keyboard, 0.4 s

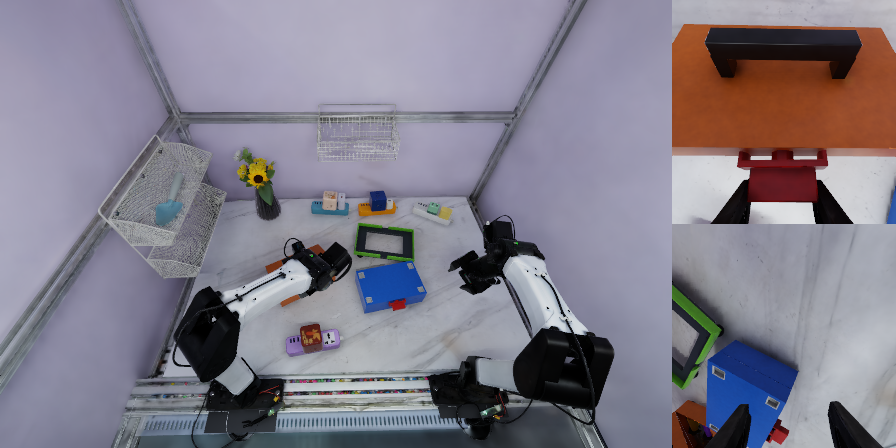R 367 732 405, -18 94 29, 49 34 -80, 55. L -83 754 406, -23 87 44, 88 0 47, 40. Camera 874, 0 77 64, 100 0 0

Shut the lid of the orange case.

L> d2 f22 s5 x2
